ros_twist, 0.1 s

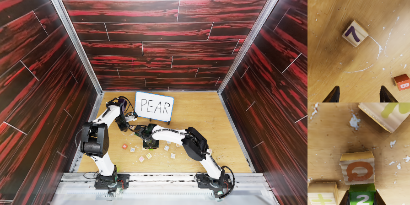R 195 73 19, -1 -1 -100, 1 -100 1, 29. L 318 270 74, -1 1 -100, -84 -55 0, 52. Camera -112 55 891, 63 0 -78, 0 -100 0

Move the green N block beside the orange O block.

right_twist: {linear: {x: -0.005, y: 0.000, z: -0.004}, angular: {x: -0.03, y: -0.01, z: 0.00}}
right_gripper: {position: 0.042}
left_twist: {linear: {x: 0.000, y: 0.000, z: 0.000}, angular: {x: 0.00, y: 0.00, z: 0.00}}
left_gripper: {position: 0.052}
